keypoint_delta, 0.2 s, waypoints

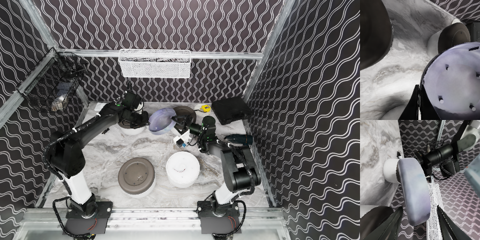R -10 657 512, -91 1 40, -5 -99 -9, 64. L -160 718 544, 40 85 34, 90 -44 5, 3. Camera 885, 2 78 62, 100 -3 0

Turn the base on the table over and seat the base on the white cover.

R501503499500496501500505503 L500500500496502499504498500
